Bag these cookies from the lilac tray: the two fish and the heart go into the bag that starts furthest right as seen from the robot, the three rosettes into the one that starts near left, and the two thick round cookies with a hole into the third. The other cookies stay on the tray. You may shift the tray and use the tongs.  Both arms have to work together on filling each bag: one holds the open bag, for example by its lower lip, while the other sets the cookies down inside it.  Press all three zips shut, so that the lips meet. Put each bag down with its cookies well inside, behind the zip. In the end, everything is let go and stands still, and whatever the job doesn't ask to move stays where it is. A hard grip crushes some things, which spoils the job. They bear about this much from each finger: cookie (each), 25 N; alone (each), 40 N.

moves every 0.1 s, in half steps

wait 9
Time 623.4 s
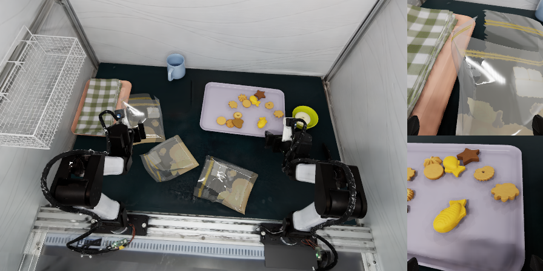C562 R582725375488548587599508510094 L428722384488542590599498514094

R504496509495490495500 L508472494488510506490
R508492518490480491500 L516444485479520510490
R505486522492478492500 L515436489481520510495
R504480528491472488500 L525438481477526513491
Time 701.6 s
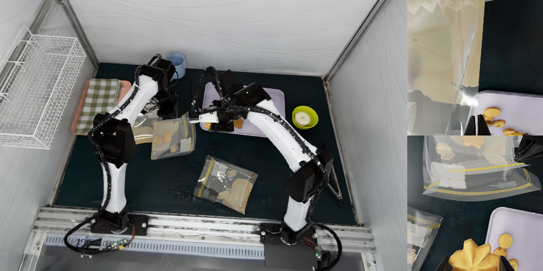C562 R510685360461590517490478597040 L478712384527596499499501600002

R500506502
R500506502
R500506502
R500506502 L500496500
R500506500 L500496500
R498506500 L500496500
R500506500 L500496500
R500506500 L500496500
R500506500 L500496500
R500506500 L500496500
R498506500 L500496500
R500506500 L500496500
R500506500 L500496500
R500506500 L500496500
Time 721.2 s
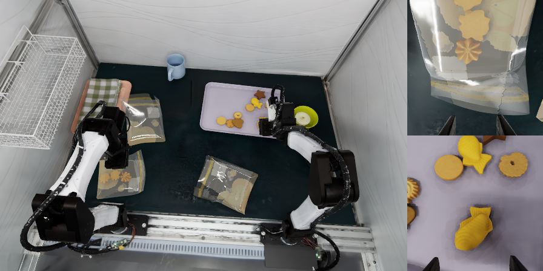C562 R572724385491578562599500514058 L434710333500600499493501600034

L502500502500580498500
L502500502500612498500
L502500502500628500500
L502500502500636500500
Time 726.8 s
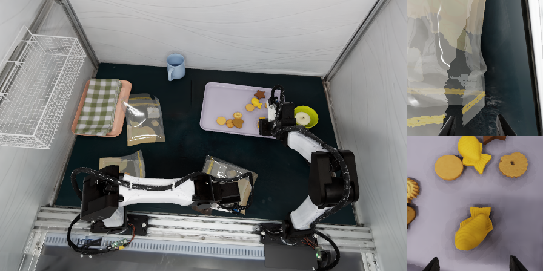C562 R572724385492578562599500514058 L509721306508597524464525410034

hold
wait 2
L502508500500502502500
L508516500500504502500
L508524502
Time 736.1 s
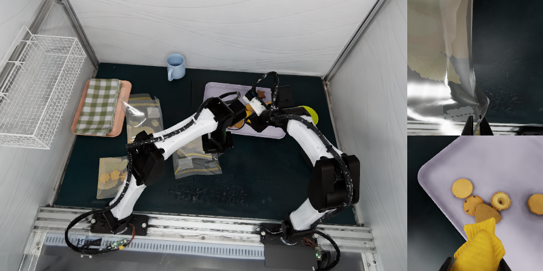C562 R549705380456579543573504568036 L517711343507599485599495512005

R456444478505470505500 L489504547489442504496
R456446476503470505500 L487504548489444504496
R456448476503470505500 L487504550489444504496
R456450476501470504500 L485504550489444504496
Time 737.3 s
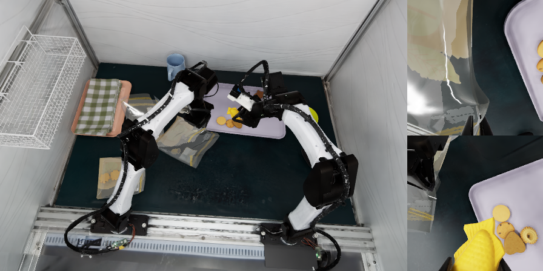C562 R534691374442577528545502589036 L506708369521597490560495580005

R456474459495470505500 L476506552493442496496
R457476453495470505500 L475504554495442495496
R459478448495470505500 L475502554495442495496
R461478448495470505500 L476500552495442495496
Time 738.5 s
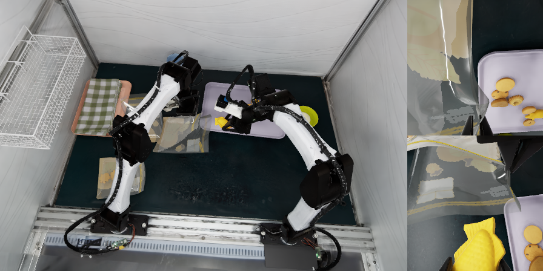C562 R523689363437577510521504598036 L497707382527596499517496598005

R484478455497486505500 L506504499
R483478457499486506500 L506504499
R485478456497488505500 L504504499
R488480460497488505500 L504504501
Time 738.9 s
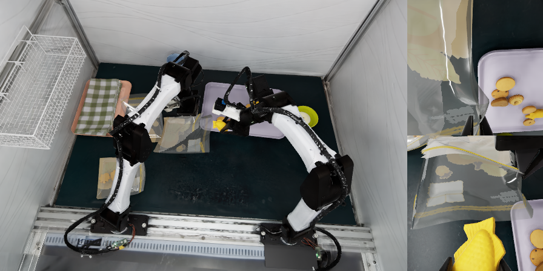C562 R522689360436577508517504598036 L497707382527596499517496598005

R491478467497490505500
R494480470497492503500
R494480472499494504500
R494480474499494506500
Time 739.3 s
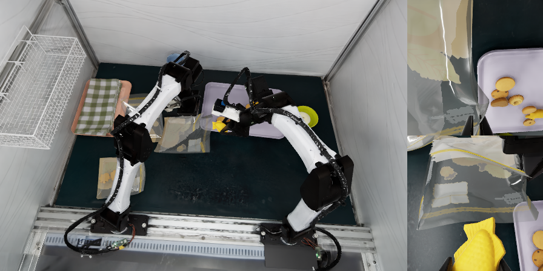C562 R521689359436577507516505599036 L498708382527596499517496598005

R496480474499494506500
R497482479499494504500
R497490485
R498496491
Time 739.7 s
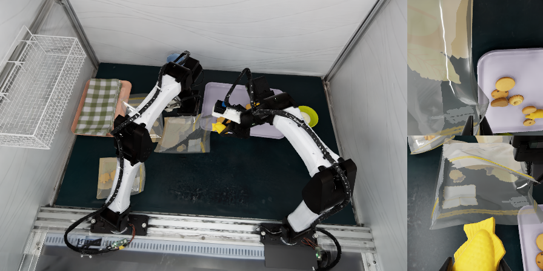C562 R521687356435575505513505599036 L498708382527596499517496598005

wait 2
R499498504
R499498504
R499498504
R499498504
R499498504
R499498504
R499498504
R499498504
R499498504
R499498504
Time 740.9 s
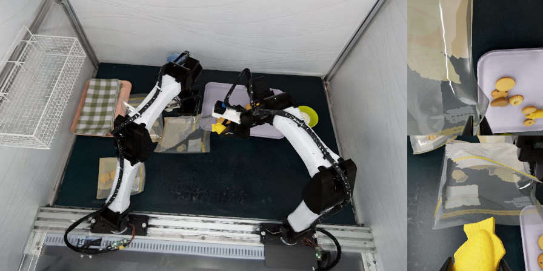C562 R521686355434575504513505599036 L498708382527596499517496598005

hold
hold
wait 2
R476522505
R455540510
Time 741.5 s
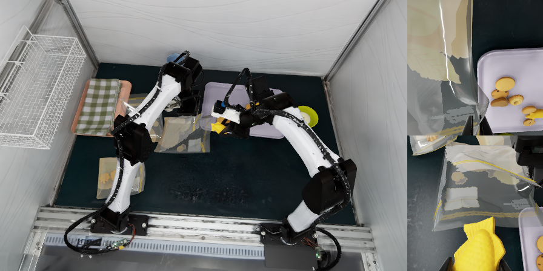C562 R519686356434575505512504599035 L498708382527596499517496598005

R448550511500500502500
R445572514494504499500
R451578518493506496500
R455568518495506497500
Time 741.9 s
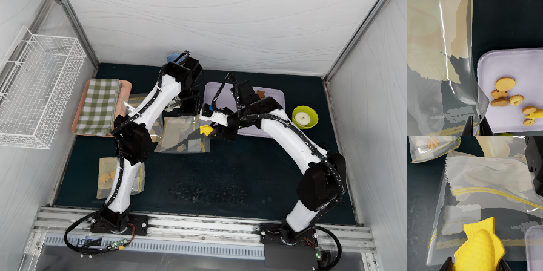C562 R509692356432573503509504600035 L498708382527596499517496598005

R462560516497506495500
R470554516499508496500
R478548514497508495500
R481550510497508495500
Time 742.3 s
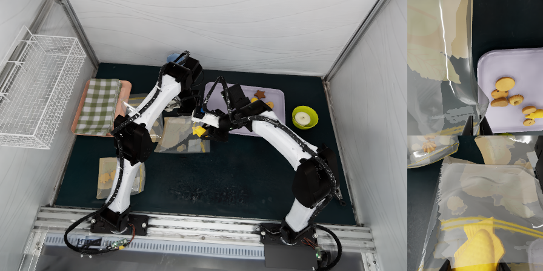C562 R503695357431572504509503600035 L498708382527596499517496598005

R486548509495508493500
R488546508495506493500
R490546506495506493500
R492544508495506493500
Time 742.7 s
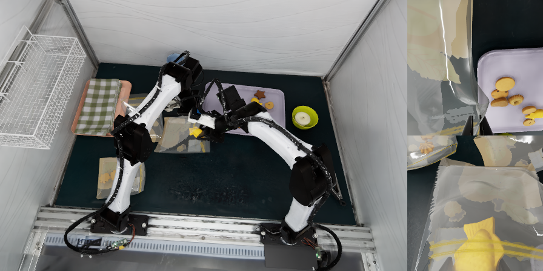C562 R500698358431573504510504599035 L498708382527596499517496598005

R492540508495506493500
R490542506495506493500
R492538506497506495500
R497532505497506495514
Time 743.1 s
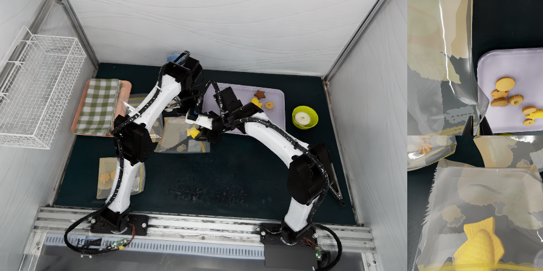C562 R498700358431573504510504599038 L498708382527596499517496598005

R503530507497504495514
R505532503495504493509
R505532503495504493500
R505532503495504493500
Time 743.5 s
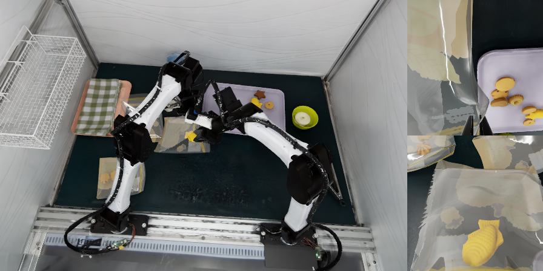C562 R498700359432573504510504599049 L498708382527596499517496598005

R506530501495504493500
R506522499497504495500
R504512499
hold
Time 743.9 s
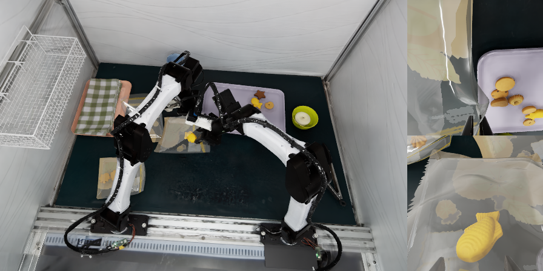C562 R499704359434575504512505599049 L498708382527596499517496598005

hold
hold
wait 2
R523478497
R546460494
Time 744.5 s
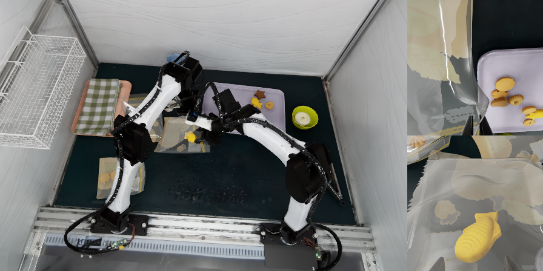C562 R499704359434575504513505599049 L498708382527596499517496598005

R545460494
R558440491
R563428486503496505500
R562426481501494504500
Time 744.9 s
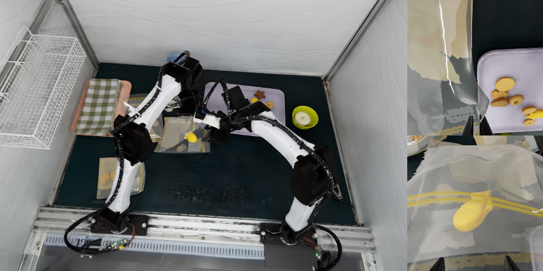C562 R506701359435576505515506599049 L498708382527596499517496598005

R569424493503498505500
R570424506503502505500
R558434505501504504500
R550448526501512504500 L490488500501498488496
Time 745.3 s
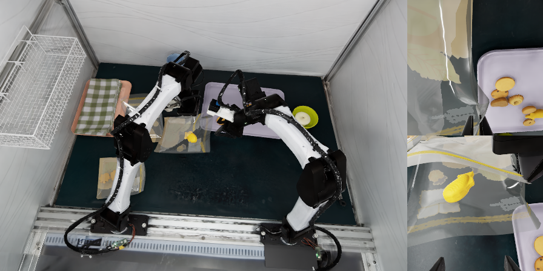C562 R519694363436577509520506598049 L498708382527596499517496598005

R544460541499522504500 L482476500499498475496
R535468543499522504500 L480468498500498473496
R539482554498532502500 L474444504505496462496
R545500564496542499500 L476430505508498455496
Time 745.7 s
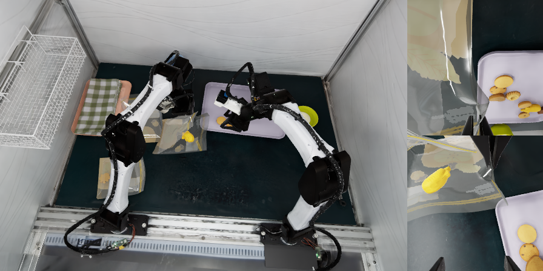C562 R524691369437576516532506595049 L494706383538592498514497599005

R548514568495550497500 L476428499508500448496
R552520569497554497500 L477426501508500445496
R553528565497554497505 L480428499509500443496
R553534563495556495505 L484430498507502442496
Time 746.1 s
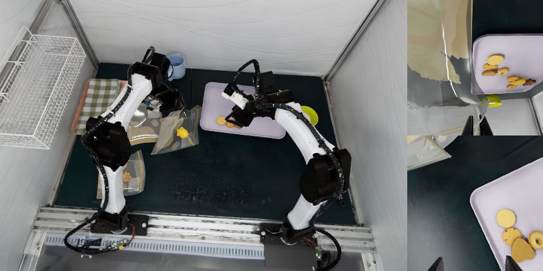C562 R530694377444578529554508584052 L487698383558581501508493599005

R555530566497556495505 L497444497508504457496
R554528568497558495500 L507456495507506471496
R557532566497558495500 L512470492506506481496
R559534565497560495500 L513476489505506487496
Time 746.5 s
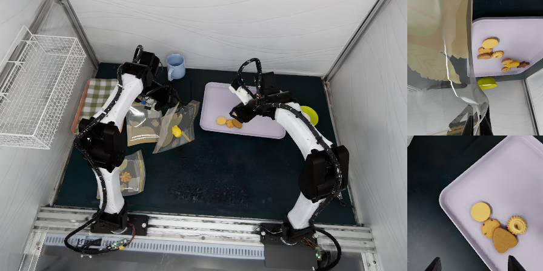C562 R537699385456580540574508567055 L486694384568573502507491599005

R559534565497560495500 L509480490504504491496
R561532565499560496500 L507480489504502493496
R561530565499560496506 L506482491503502495496
R563526568499560494506 L503486495
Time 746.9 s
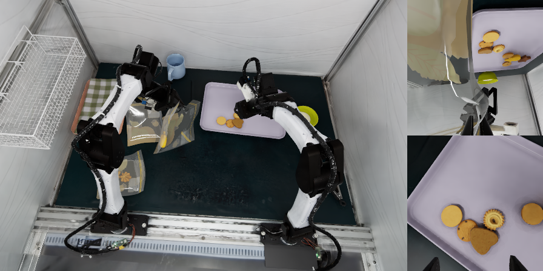C562 R543705392468583546588508547058 L486693383570572502508490599005

R563522568501560494505 L502494498
R562514571503558495500
R562508571505560495500 L500504500
R564508572505560495500 L500504500
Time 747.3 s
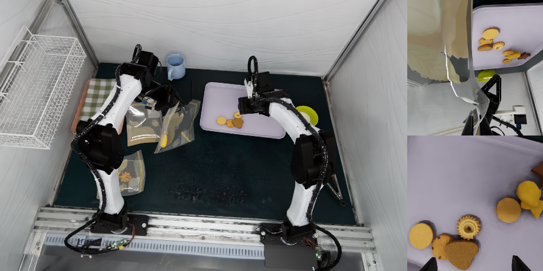C562 R550712399484586549597506522062 L487691383571571503508489599005

R563514568506560493500 L500504500
R563522564504560493500 L500504500
R559524555502558492500 L500504500
R555522545501552494500 L500504500
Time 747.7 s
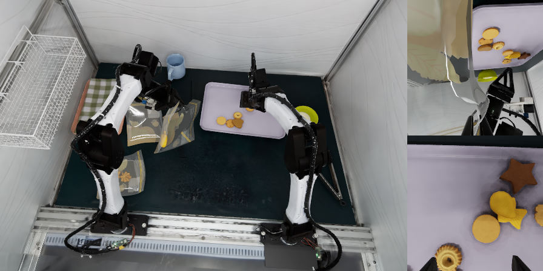C562 R556718409501586551600503493062 L487691383571571503508489599005

R552516534501546494500
R544504522501534494500
R540502521501528494500
R537500519501524494500
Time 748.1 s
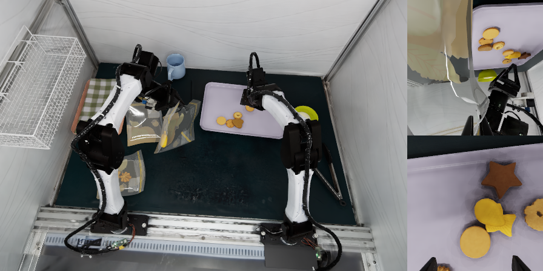C562 R559721412509586550598502479062 L487691383571571502508489599005

R535504518499524494500
R533506516499522494500
R533506516499522494500
R534506514499520494500
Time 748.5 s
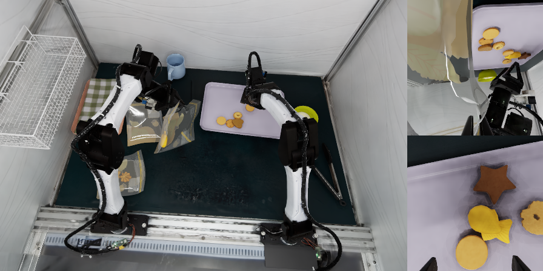C562 R561723414514586549595502470062 L487691383571571502508489599005

R534504514499520494500
R530502511499516494500
R527498506499512494500
R526494504499508494500
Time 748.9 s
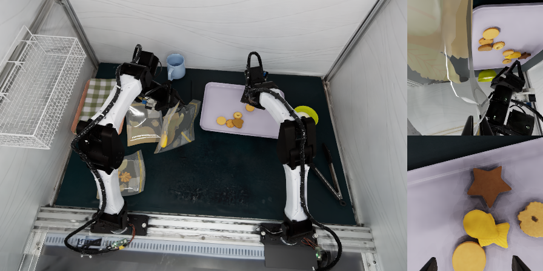C562 R562725415516586548594501465062 L487691383571571502508489599005

R523492505499508494500
R523492505499506494500
R523492507501506494500
R520496502499506496500
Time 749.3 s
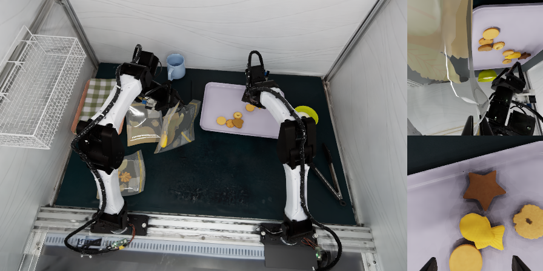C562 R564724416519586547593500464062 L487691383571571502508489599005

R514498501
R504500501
hold
hold
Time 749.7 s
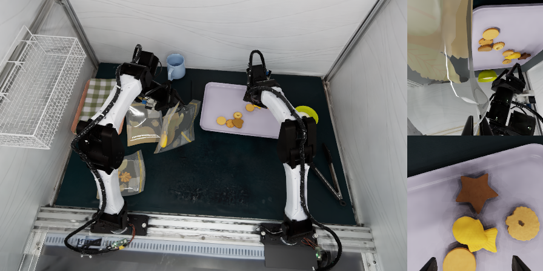C562 R565724416520586547592499462062 L487692383571571503508489599005

hold
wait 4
R501526513 L506512499498500508496
R505554524 L515522499498502518496
R504566530 L516526500499502522496
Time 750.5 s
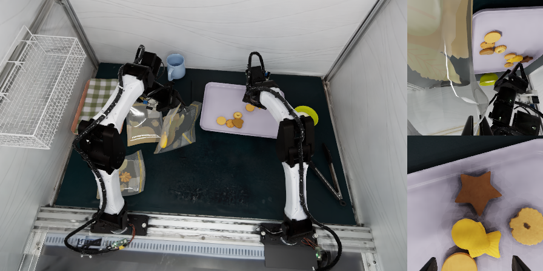C562 R565729417521587545592498462062 L488694383567574501510489599005

R506560528 L520530501498502528496
R507538530506498501500 L516530502499498533496
R504508530510496502500 L516530504500498537496
R502500525510496502500 L516534502499498541496
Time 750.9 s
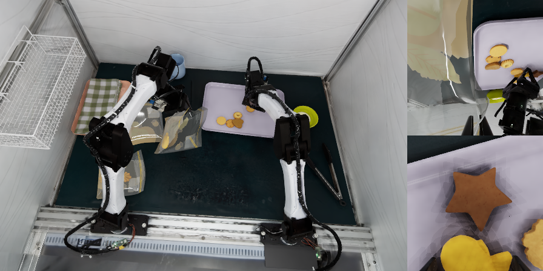C562 R566736419521587545592497461062 L493699382555583500515490598005

R500500516506496501495 L514538503499498543496
R497500512506496501495 L512540503497496542496
R496502509504496501495 L508542500496496544496
R496504509 L506540499496496544496
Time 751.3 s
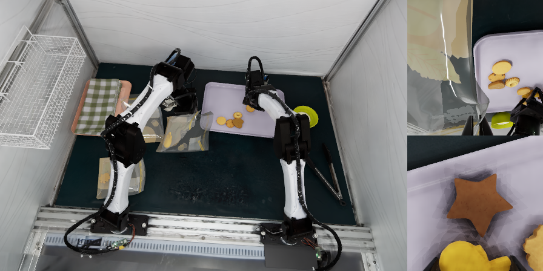C562 R567736420521586546592498461057 L499705383539592499519493598005

R497506505502496500495 L497526497496494534496
R497506503502496500495 L487514495497494522496
R497504503502496500495 L477504495497492514496
R498506502500496502495 L480496499498494508496
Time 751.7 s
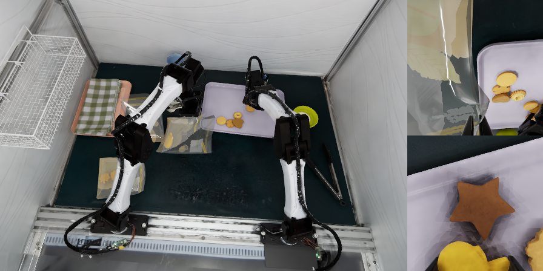C562 R566736421521586547592499461055 L500708382530595499520495598005

R498506500500496502495 L484496500499494506496
R498508498498498502507 L484496500499494506496
R498508498 L490494500
R500506498 L494494501
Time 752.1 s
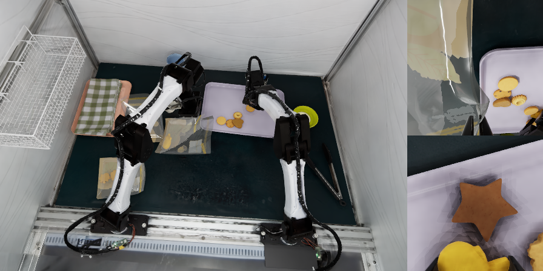C562 R566736421520586548593499462054 L499709381527596498518497598005

R500506498 L497492503
R500504498 L499494504
R500486498 L499496504
R500470498
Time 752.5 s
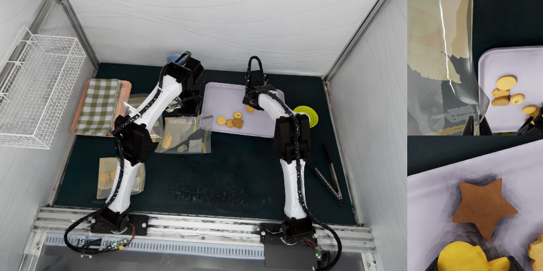C562 R566736421520586547593499462054 L499707382527596499518496598005

R500464498
R501456494
R500454492
R501450488
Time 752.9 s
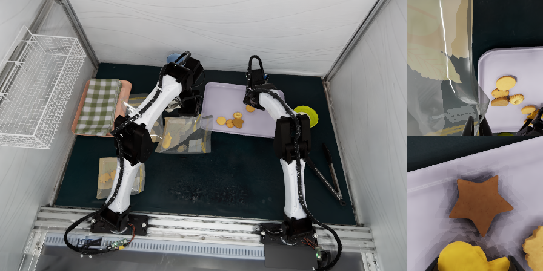C562 R566735420520587545593498462054 L498707382527596499517496598005

R500444490
R500438490506500499500
R500432490508500500500
R498426489508500500500
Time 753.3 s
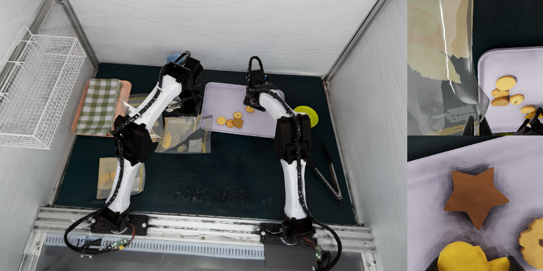C562 R567735419520588543593497462054 L498707382527596499517496598004

R498422491510500500500
R499428496510500500500
R499436496508500500500
R498444498508500500500
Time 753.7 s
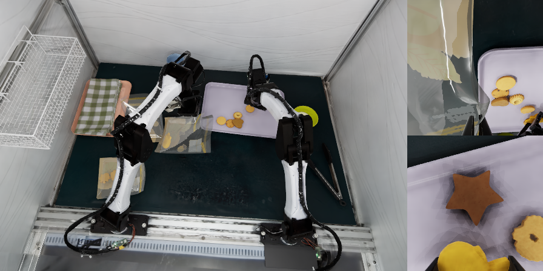C562 R567732418520587544593498462054 L498707382527596499517496598004

R498446498506500499500
R498446498506500499500
R498446498508500500500
R498448502508500500500
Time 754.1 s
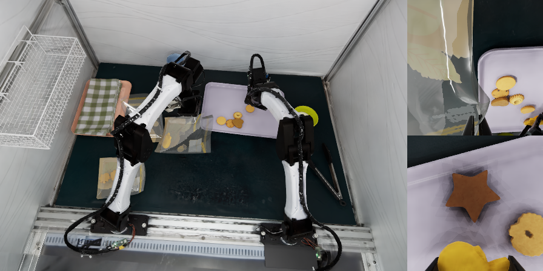C562 R567729418520587545593498462054 L498707382527596499517496598004

R500458502508500500500
R500482502
R502504498
R502514498
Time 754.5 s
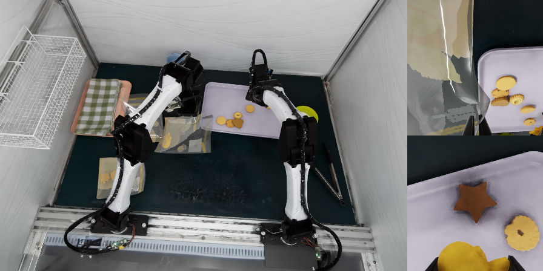C562 R567724418519585548593500462054 L498707382527596499517496598004

R504514499
R502514498
R502512498
R502514498
R502512498
R500512498
